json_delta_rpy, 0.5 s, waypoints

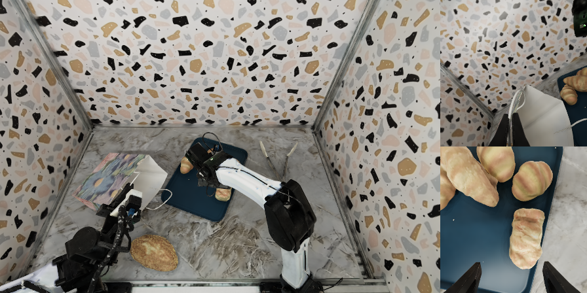R 352 -64 121, 45 -8 -89, -13 -99 2, 69. L 222 188 280, 99 -11 10, -3 -80 -60, 4. Camera -137 -64 879, 65 -2 -76, -1 -100 1

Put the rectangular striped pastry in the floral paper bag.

{"right": {"position": {"x": -0.2, "y": -11.4, "z": -0.3}, "rotation": {"roll": -2.5, "pitch": 0.3, "yaw": -1.5}, "grip": 0.74}, "left": {"position": {"x": 0.0, "y": -0.3, "z": -0.2}, "rotation": {"roll": -0.1, "pitch": 0.0, "yaw": 0.0}, "grip": 0.00}}
